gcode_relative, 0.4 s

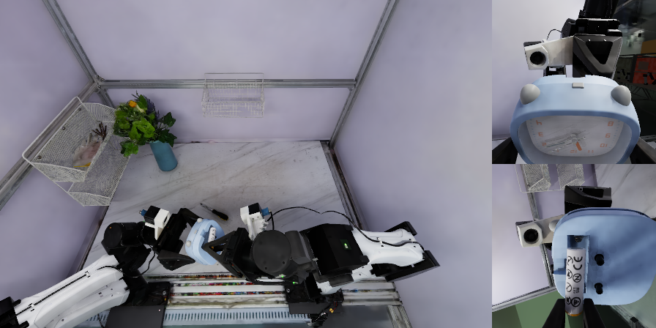R 24 7 421, 28 87 -41, -18 -37 -91, 13. L 62 53 367, -24 -93 29, -96 28 9, 90. Camera -119 -59 882, 63 -2 -77, -2 -100 0

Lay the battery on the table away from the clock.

T1 G91 G1 X-6.1 Y-6.6 Z3.5 A0.0 B-0.1 C-0.1 S9.6
T2 G91 G1 X-0.3 Y-0.1 Z-0.6 A0.1 B-0.8 C-1.0 S70.2
